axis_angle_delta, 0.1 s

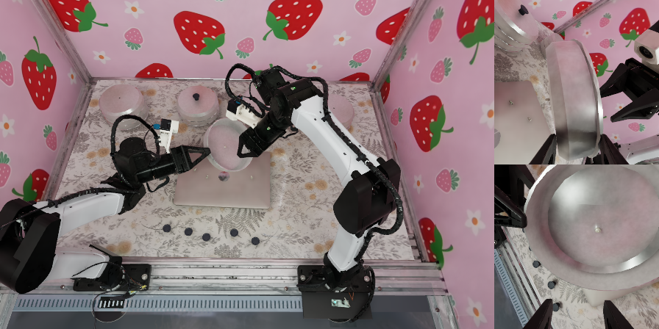R 290 -57 218, -2 51 -86, 77 -54 -33, 47. L 290 59 198, 44 -89 -13, -39 -32 86, 41. Camera -144 -49 891, 50 -1 -87, 0 -100 2

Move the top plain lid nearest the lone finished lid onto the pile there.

right position: -7.1 -4.7 4.3; rotation: -0.38 -0.37 0.84 22.2; gripper: 4.8
left position: 0.1 0.7 -3.3; rotation: 0.47 0.82 0.32 7.7; gripper: 2.9
